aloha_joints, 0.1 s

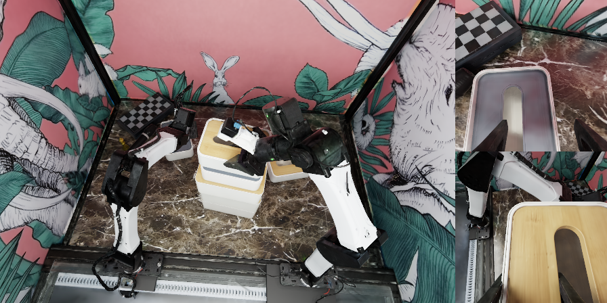R joints 40 97 135 -85 -29 -28, 224 -8 430, 15 75 -64, 98 -19 1, 47. L joints -16 118 85 -16 -22 -23, 527 203 106, 69 16 -71, 24 -97 1, 70. Camera -94 -4 988, 51 1 -86, 6 -100 3
[-0.287, 2.060, 1.488, -0.284, -0.389, -0.410, 0.74, 0.707, 1.695, 2.361, -1.483, -0.499, -0.482, 0.50]

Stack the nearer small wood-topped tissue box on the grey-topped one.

[-0.289, 2.120, 1.544, -0.293, -0.436, -0.441, 0.75, 0.707, 1.698, 2.354, -1.484, -0.490, -0.481, 0.01]
